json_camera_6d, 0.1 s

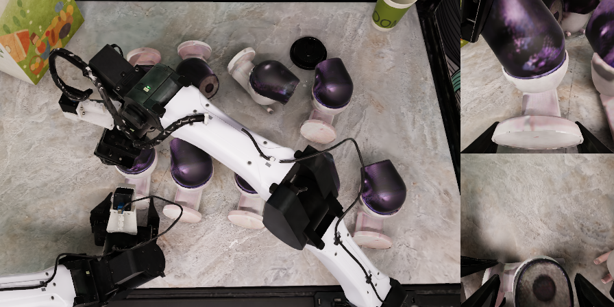R -215 -23 760, -51 30 81, 19 -87 45, 82. L -196 94 802, -1 -69 72, 98 12 13, 78. Camera 828, 2 -37 -93
{"right": {"position": [-0.215, -0.023, 0.760], "rotation": [-0.838, -0.387, -0.385, 0.195, -0.871, 0.452], "gripper": 0.082}, "left": {"position": [-0.196, 0.094, 0.802], "rotation": [0.178, -0.713, -0.678, 0.984, 0.124, 0.128], "gripper": 0.078}}

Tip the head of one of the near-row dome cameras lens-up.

{"right": {"position": [-0.208, -0.023, 0.766], "rotation": [-0.854, -0.401, -0.331, 0.235, -0.866, 0.442], "gripper": 0.082}, "left": {"position": [-0.196, 0.094, 0.802], "rotation": [0.177, -0.713, -0.678, 0.984, 0.122, 0.129], "gripper": 0.060}}
